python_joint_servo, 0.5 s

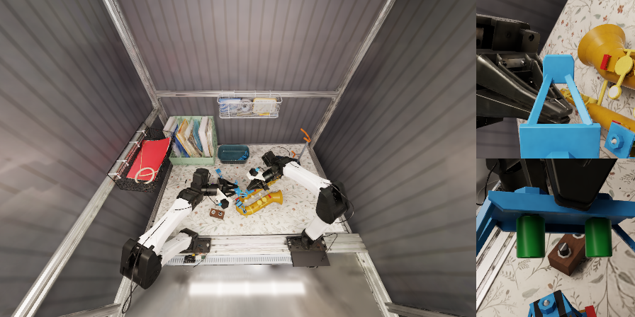R joints 29 98 79 -57 -62 -65, 225 -6 218, -35 82 -45, 93 33 -13, 0. L joints -22 58 41 -18 53 96, 207 73 242, 16 -93 -32, -45 22 -86, 31. Camera -125 54 897, 63 0 -77, -1 -100 -1
right.servo_j([0.505, 1.708, 1.379, -0.987, -1.090, -1.141])
right.gripper.move(0.000)
left.servo_j([-0.381, 1.013, 0.724, -0.307, 0.928, 1.671])
left.gripper.move(0.031)

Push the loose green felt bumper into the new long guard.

right.servo_j([0.553, 1.678, 1.362, -0.922, -1.086, -1.073])
left.gripper.move(0.000)
